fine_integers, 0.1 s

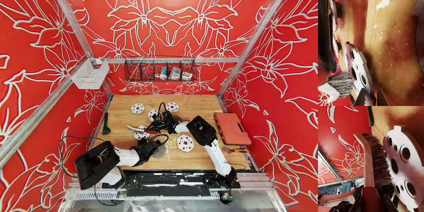R 303 154 75, -30 94 -14, -8 -17 -98, 30. L 250 188 28, 80 18 -57, -56 -12 -82, 14. Camera -60 64 791, 64 1 -76, 0 -100 -1
30344,15417,7484,-17161,-1555,3258,3015,24974,18757,2771,-17770,14282,-7422,1372

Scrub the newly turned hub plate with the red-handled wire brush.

29192,10609,7605,-17268,-1349,3647,0,24978,18741,2760,-17763,14285,-7417,1028
